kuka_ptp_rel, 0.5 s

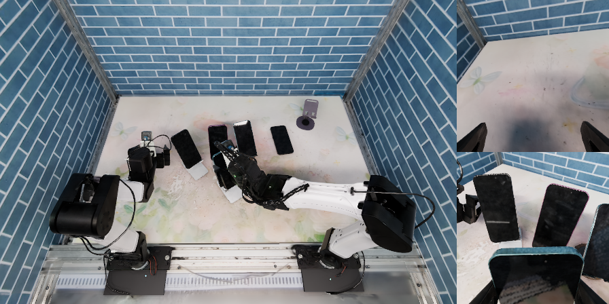R joints 61 85 48 6 25 13, 271 26 163, 75 46 -48, 53 -84 2, 71. L joints -4 88 20 47 -11 4, 384 311 88, 92 12 -37, 8 -99 -14, 93. Camera -132 21 854, 54 -1 -84, -1 -100 0

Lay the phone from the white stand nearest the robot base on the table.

R: PTP_REL {A1 0.04, A2 -0.03, A3 0.14, A4 -0.11, A5 0.12, A6 -0.11}
R: GRIP(46.5)
